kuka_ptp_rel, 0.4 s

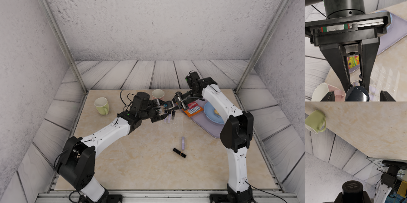R joints 20 125 122 -71 -53 76, 400 -25 223, -10 81 -57, -78 -42 -46, 19. L joints -32 91 67 -1 21 42, 376 -3 248, 52 -75 -40, -81 -30 -50, 50. Camera -135 61 887, 66 0 -75, 0 -100 0

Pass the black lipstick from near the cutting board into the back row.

R: GRIP(0.0)
L: PTP_REL {A1 -0.57, A2 0.85, A3 1.07, A4 -0.14, A5 -0.37, A6 -0.06}
L: GRIP(28.1)
